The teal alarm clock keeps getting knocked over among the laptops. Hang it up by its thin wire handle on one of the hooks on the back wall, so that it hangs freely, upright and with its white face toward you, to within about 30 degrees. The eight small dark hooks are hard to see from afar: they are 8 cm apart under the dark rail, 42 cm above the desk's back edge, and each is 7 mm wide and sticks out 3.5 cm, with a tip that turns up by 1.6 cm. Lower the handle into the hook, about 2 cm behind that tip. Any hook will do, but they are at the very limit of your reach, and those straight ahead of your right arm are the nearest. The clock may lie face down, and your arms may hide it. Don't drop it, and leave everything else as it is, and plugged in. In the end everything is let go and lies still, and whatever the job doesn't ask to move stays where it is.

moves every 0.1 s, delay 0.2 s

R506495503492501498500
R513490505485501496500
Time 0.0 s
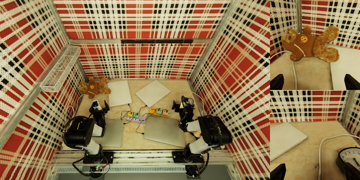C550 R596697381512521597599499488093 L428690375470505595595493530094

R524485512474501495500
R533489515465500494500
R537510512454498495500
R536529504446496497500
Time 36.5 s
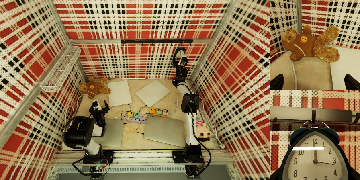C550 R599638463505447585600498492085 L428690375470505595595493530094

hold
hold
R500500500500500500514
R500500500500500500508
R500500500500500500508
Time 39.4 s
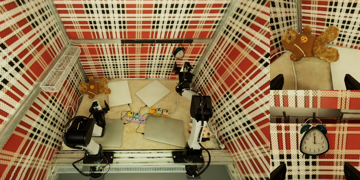C550 R598641441506465593600498493092 L428690375470505595595493530094

R500503501
R500503501
R500503501
R500503501
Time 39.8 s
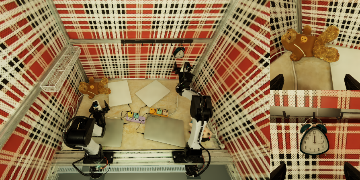C550 R598641441506465593600498493092 L428690375470505595595493530094

R500502501
R500502501
R500502501
R500502501
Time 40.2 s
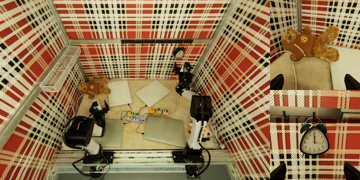C550 R598641441506465593600498493092 L428690375470505595595493530094

R500502501
R500502501
R500502501
R500502501
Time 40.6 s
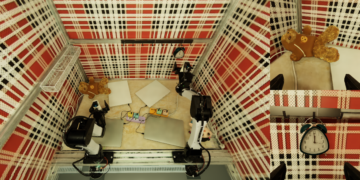C550 R598641441506465593600498493092 L428690375470505595595493530094

R500502501
hold
R500502501
done
